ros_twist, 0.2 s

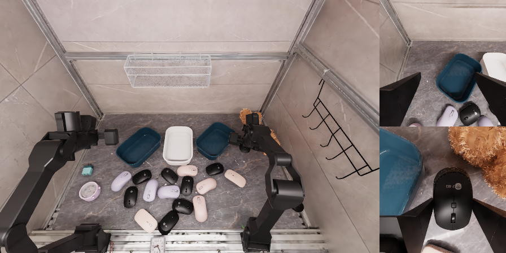R 418 -362 94, 36 -13 -92, -31 -95 2, 55. L 356 305 283, 76 -1 -65, 0 -100 1, 86. Camera -48 -56 803, 65 -1 -76, -1 -100 0

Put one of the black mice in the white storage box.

right_twist: {linear: {x: 0.095, y: 0.192, z: 0.013}, angular: {x: -0.06, y: 0.05, z: 1.04}}
right_gripper: {position: 0.045}
left_twist: {linear: {x: 0.000, y: 0.000, z: 0.000}, angular: {x: 0.00, y: 0.00, z: 0.00}}
left_gripper: {position: 0.086}
